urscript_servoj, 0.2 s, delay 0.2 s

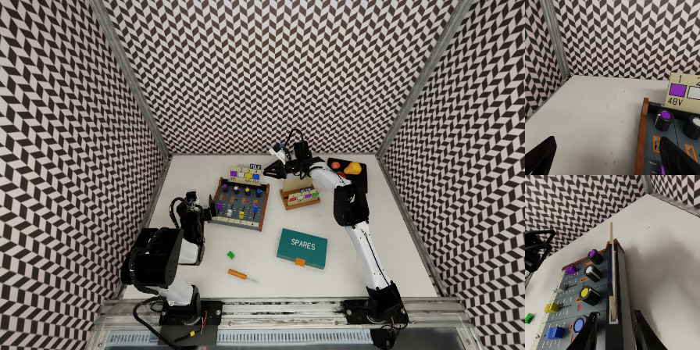R joints 19 152 132 -21 -64 -10, 529 48 112, 2 95 -31, 87 -17 -46, 31. L joints -1 91 13 70 -10 0, 373 324 129, 98 14 -13, 14 -99 -2, 92. Camera -123 71 879, 64 0 -77, -1 -100 0
servoj([0.3370, 2.6495, 2.2954, -0.3727, -1.1119, -0.1798]) # right
rq_move(168) # right
servoj([-0.0260, 1.5820, 0.2301, 1.2289, -0.1728, 0.0003]) # left
rq_move(0) # left

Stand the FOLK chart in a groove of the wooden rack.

servoj([0.3851, 2.6942, 2.3406, -0.2974, -1.0756, -0.1183]) # right
rq_move(178) # right
